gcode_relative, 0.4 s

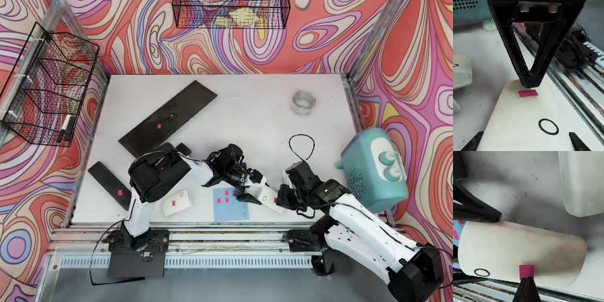R 123 -173 68, 18 39 -90, -17 -89 -42, 0. L 152 -119 51, -40 -85 -35, -91 42 2, 65. Camera -142 -2 945, 46 1 -89, 0 -100 -1

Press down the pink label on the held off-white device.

T1 G91 G1 X1.5 Y7.8 Z-12.0 A0.0 B-0.1 C0.1 S0.0
T2 G91 G1 X-0.2 Y0.2 Z0.4 A0.0 B0.0 C0.0 S55.2
